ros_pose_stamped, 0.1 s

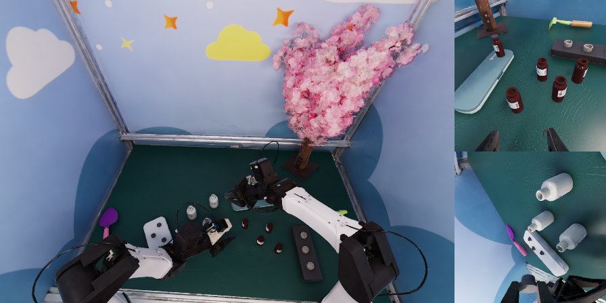R 347 -10 187, 24 74 -63, -49 -47 -73, 17. L 251 -12 99, 45 -83 -34, -89 -46 -7, 45. Camera -56 -1 860, 68 0 -73, -1 -100 0
right_pose: {position: {x: 0.3468, y: -0.0102, z: 0.1869}, orientation: {x: -0.858, y: 0.285, z: 0.002, w: 0.428}}
right_gripper: {position: 0.0175}
left_pose: {position: {x: 0.2505, y: -0.0123, z: 0.0990}, orientation: {x: 0.687, y: -0.444, z: 0.506, w: 0.274}}
left_gripper: {position: 0.0449}

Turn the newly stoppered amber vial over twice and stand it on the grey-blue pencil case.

right_pose: {position: {x: 0.3380, y: -0.0362, z: 0.1459}, orientation: {x: -0.899, y: 0.323, z: 0.041, w: 0.294}}
right_gripper: {position: 0.0000}
left_pose: {position: {x: 0.2574, y: -0.0050, z: 0.0959}, orientation: {x: 0.688, y: -0.349, z: 0.567, w: 0.287}}
left_gripper: {position: 0.0456}
